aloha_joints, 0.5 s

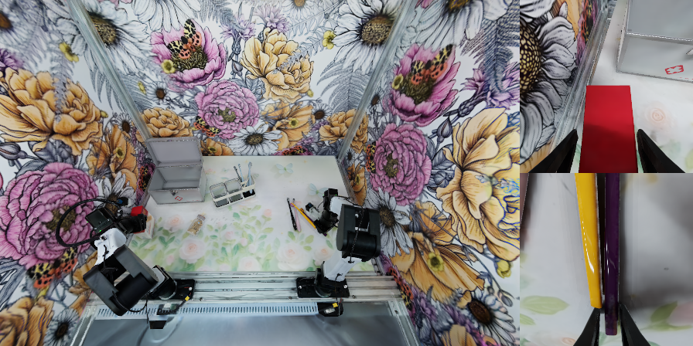R joints -12 95 48 -44 -1 -48, 244 -355 13, -1 1 -100, 58 -81 -1, 23. L joints 49 68 37 -21 25 28, 253 481 120, 69 14 -71, 20 -98 1, 67. Camera -149 -51 902, 65 -1 -76, -1 -100 0
[0.847, 1.182, 0.639, -0.365, 0.429, 0.492, 0.72, -0.206, 1.659, 0.837, -0.763, -0.011, -0.831, 0.24]

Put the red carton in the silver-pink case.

[0.847, 1.182, 0.639, -0.363, 0.427, 0.490, 0.63, -0.206, 1.659, 0.837, -0.763, -0.011, -0.831, 0.25]
